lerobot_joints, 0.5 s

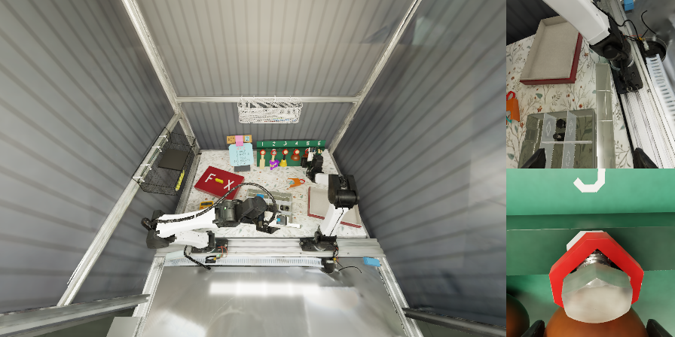R joints -4 110 58 34 0 -2, 539 -337 130, 95 -6 -32, -5 -100 3, 67. L joints -80 67 66 -35 4 26, 51 -50 271, 7 -81 -58, -94 15 -32, 62. Camera -147 49 897, 61 1 -79, -1 -100 -2
{"right_j1.pos": -3.8, "right_j2.pos": 109.9, "right_j3.pos": 58.4, "right_j4.pos": 33.8, "right_j5.pos": 0.1, "right_j6.pos": -2.0, "right_grip.pos": 71, "left_j1.pos": -80.0, "left_j2.pos": 66.5, "left_j3.pos": 65.9, "left_j4.pos": -34.6, "left_j5.pos": 4.0, "left_j6.pos": 26.1, "left_grip.pos": 66}

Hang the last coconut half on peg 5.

{"right_j1.pos": -3.9, "right_j2.pos": 109.8, "right_j3.pos": 58.4, "right_j4.pos": 33.6, "right_j5.pos": -0.5, "right_j6.pos": -2.3, "right_grip.pos": 84, "left_j1.pos": -80.0, "left_j2.pos": 66.5, "left_j3.pos": 65.9, "left_j4.pos": -34.6, "left_j5.pos": 4.0, "left_j6.pos": 26.1, "left_grip.pos": 66}
